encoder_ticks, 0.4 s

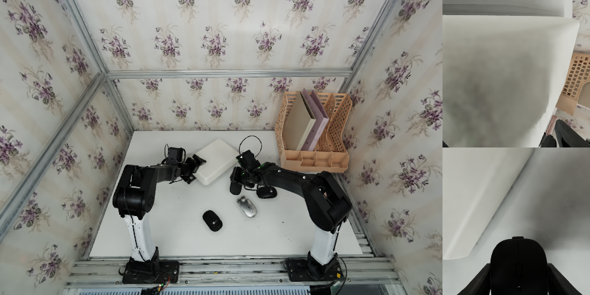R joints 35 109 70 -20 0 50, 370 -37 69, 42 30 -86, -16 -90 -39, 56. L joints -9 115 61 3 30 -59, 444 148 44, 47 -59 -66, 42 -51 75, 89. Camera -127 49 895, 64 -1 -77, -1 -100 0
2444,3292,2844,1815,2047,2616,56,1947,3352,2747,2083,2392,1371,89

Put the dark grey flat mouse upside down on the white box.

2450,3210,2706,2082,1984,2783,39,1993,3251,2732,1942,2395,1425,90
